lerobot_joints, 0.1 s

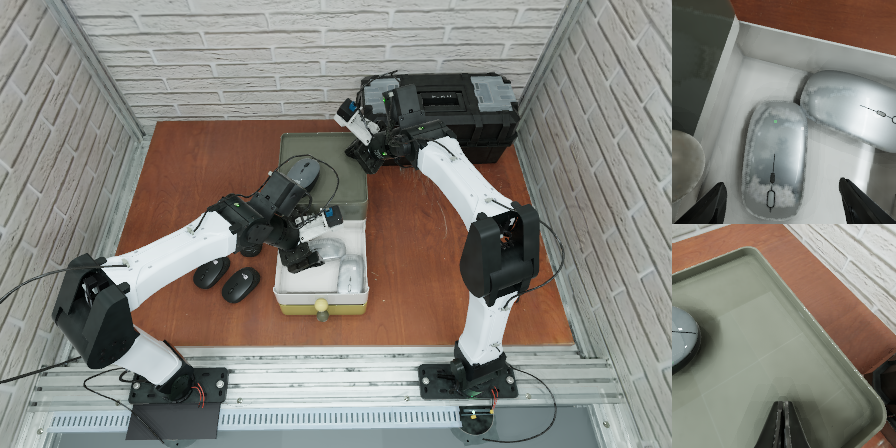R joints 20 108 98 -38 -26 -29, 455 -71 222, 43 62 -65, 84 -55 3, 0. L joints -42 90 69 -40 14 29, 256 16 145, 18 -49 -85, -96 -27 -5, 77. Camera -141 -39 908, 51 1 -86, -1 -100 -2
{"right_j1.pos": 19.6, "right_j2.pos": 107.8, "right_j3.pos": 98.4, "right_j4.pos": -37.5, "right_j5.pos": -26.4, "right_j6.pos": -28.5, "right_grip.pos": 0, "left_j1.pos": -42.1, "left_j2.pos": 90.1, "left_j3.pos": 69.0, "left_j4.pos": -40.0, "left_j5.pos": 14.0, "left_j6.pos": 29.4, "left_grip.pos": 84}

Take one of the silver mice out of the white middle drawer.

{"right_j1.pos": 20.2, "right_j2.pos": 108.4, "right_j3.pos": 97.8, "right_j4.pos": -38.5, "right_j5.pos": -27.3, "right_j6.pos": -28.3, "right_grip.pos": 0, "left_j1.pos": -42.5, "left_j2.pos": 91.3, "left_j3.pos": 64.5, "left_j4.pos": -31.9, "left_j5.pos": 12.5, "left_j6.pos": 30.3, "left_grip.pos": 85}
